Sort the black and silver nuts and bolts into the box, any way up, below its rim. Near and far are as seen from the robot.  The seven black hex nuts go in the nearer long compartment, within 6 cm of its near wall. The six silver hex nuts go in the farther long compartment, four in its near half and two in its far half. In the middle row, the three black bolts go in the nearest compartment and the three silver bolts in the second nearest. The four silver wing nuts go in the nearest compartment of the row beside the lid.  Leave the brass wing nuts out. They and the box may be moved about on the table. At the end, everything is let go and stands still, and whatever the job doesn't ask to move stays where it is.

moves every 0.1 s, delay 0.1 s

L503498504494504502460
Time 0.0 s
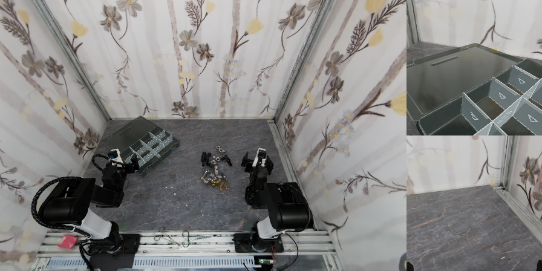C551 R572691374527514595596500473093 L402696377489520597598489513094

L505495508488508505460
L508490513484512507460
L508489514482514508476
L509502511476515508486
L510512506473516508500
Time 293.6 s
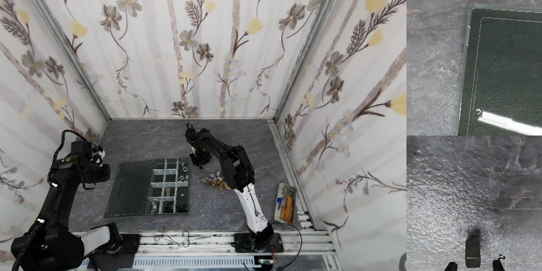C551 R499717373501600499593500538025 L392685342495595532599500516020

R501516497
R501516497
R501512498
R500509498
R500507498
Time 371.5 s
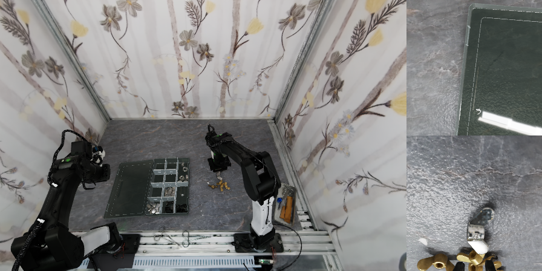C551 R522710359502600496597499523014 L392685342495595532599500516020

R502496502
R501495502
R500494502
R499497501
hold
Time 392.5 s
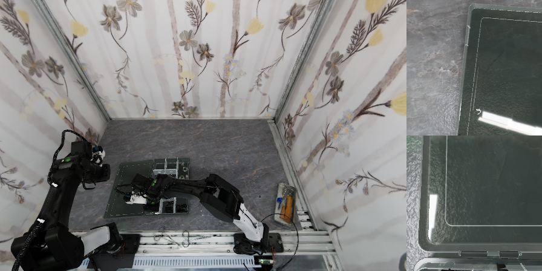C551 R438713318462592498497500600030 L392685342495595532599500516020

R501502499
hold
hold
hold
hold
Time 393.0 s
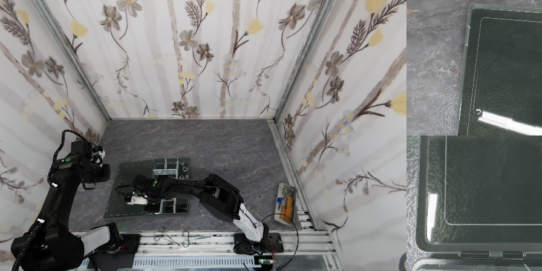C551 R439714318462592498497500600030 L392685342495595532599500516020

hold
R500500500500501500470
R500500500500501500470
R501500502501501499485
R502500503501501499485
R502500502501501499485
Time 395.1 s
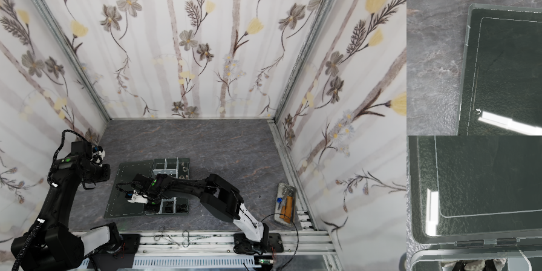C551 R441712319467594501511502599015 L392685342495595532599500516020

R502490501492525495490
R502495499492526494490
R503499498492526493490
R503499497492526493490
R502498496492526493490
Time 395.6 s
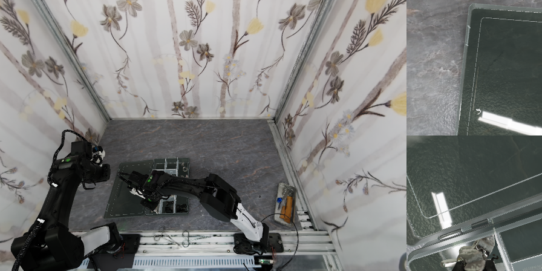C551 R442710321474597503538507592015 L392685342495595532599500516020

R502498494492526494490
R501498494492526494490
R502499493492526493490
R501499494494519495490
R502499495496512497490
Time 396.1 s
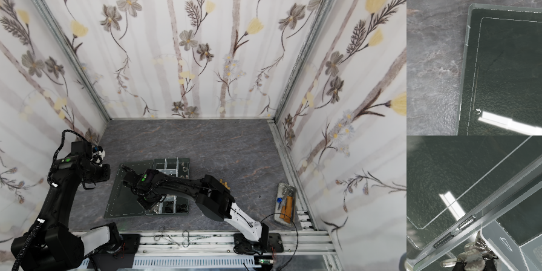C551 R442710320483599502567510574015 L392685342495595532599500516020

R503499495497506498490
R500498497498503500490
R498498497
R497497497
R497497497
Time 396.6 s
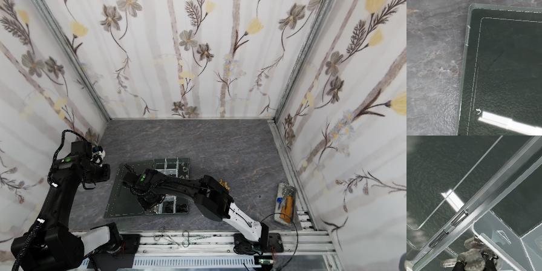C551 R444710319486599501571510570015 L392685342495595532599500516020

R497497498
R497498498
R498499498
hold
hold
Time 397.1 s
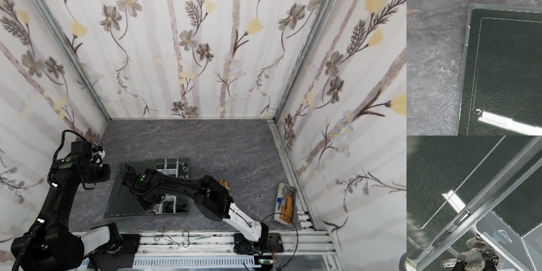C551 R443709319485599501571510570015 L392685342495595532599500516020

hold
hold
hold
R500500500500500500514
R500500500500500500507
R500500500500500500505
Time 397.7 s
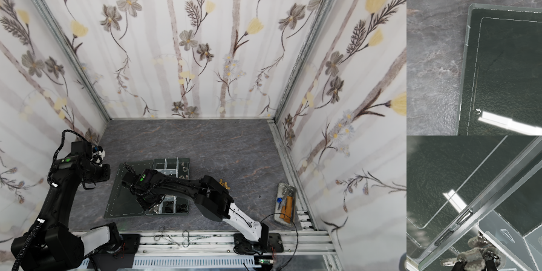C551 R443709319485599500571511570025 L392685342495595532599500516020

hold
hold
hold
hold
R500489500
R500478500
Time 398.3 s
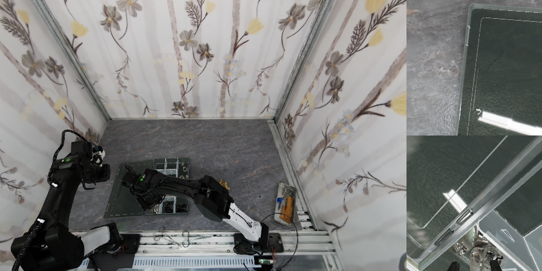C551 R443709319485599500571511570022 L392685342495595532599500516020

R505471500501499500500
R513471499501499500500
R528478497503497501500
R537474496506495506500
R541470498510492512500
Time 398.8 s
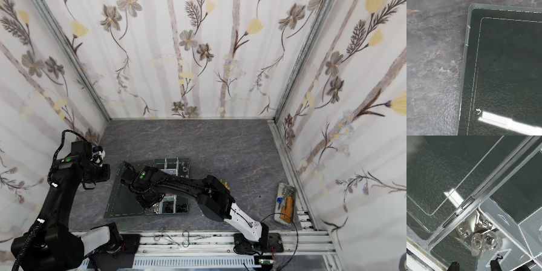C551 R449703317487599500570510571022 L392685342495595532599500516020

R534466504514491519500
R528471507517490522500
R526478509518490522500
R526482512519491521500
R526483513520491521500
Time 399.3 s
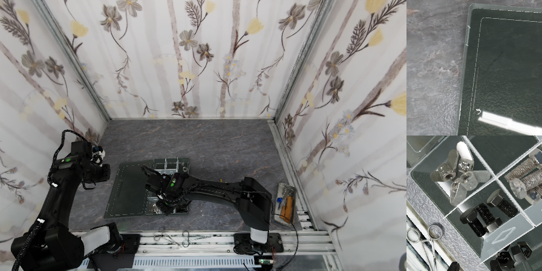C551 R466697313468594509558512580022 L392685342495595532599500516020

R526482512521491521500
R525482511521492521500
R513483512517494516500
R511484512515496514500
R510487512513497512500
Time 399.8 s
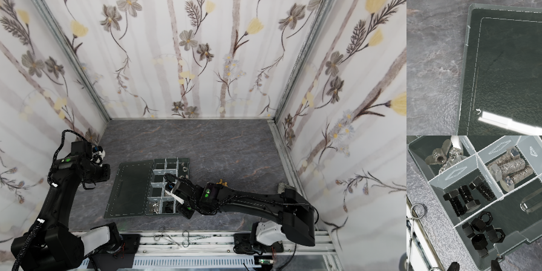C551 R477693313450584520548507587022 L392685342495595532599500516020

R517492509512497510500
R512491508510498508500
R508490508509498508500
R507492507508499507500
R510494506507500506500
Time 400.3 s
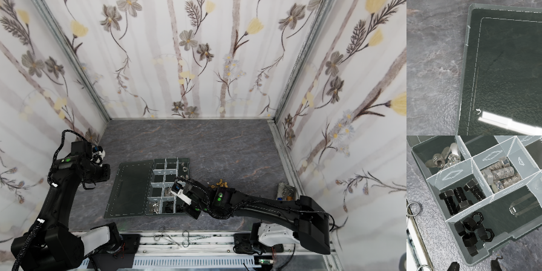C551 R483693314444579525544503590022 L392685342495595532599500516020

R510493506506500506500
R509493506506500506500
R509494506506500506500
R509495504506499506500
R506495505505499505500
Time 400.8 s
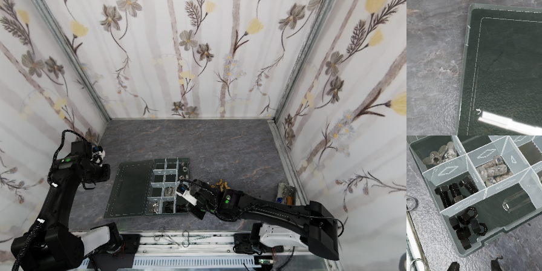C551 R487692314441576527543501590022 L392685342495595532599500516020

R502495505504500505500
R500495505504500504500
R499496504503500504500
R500497504503500504500
R500497504503500504500
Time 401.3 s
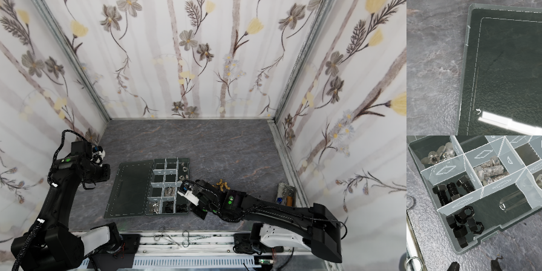C551 R487692315440575528543500590022 L392685342495595532599500516020

R500496503502500503500
R499495502
R498497501
hold
hold
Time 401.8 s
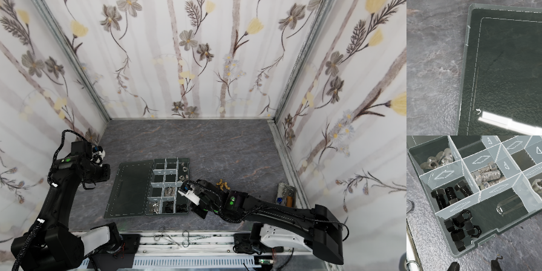C551 R487691315438573530543499590022 L392685342495595532599500516020

hold
hold
hold
hold
hold
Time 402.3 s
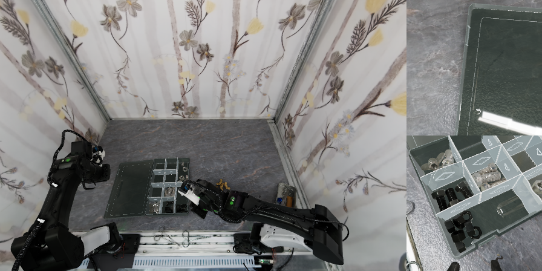C551 R487691315438573530543499590022 L392685342495595532599500516020

hold
hold
hold
hold
hold
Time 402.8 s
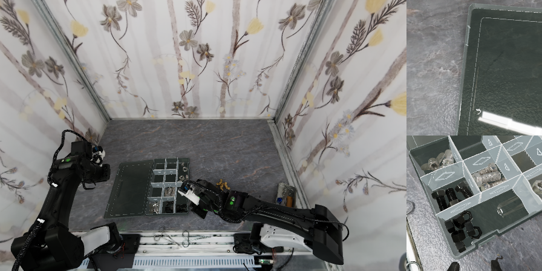C551 R487691315438573530543499590022 L392685342495595532599500516020

hold
hold
hold
hold
hold
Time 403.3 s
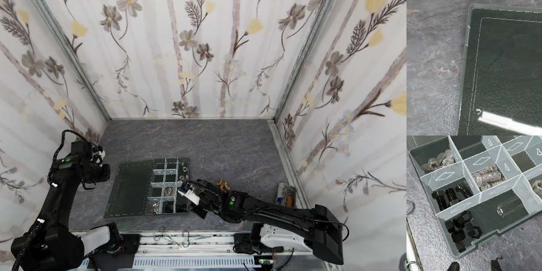C551 R487691315438573530543499590022 L392685342495595532599500516020

done
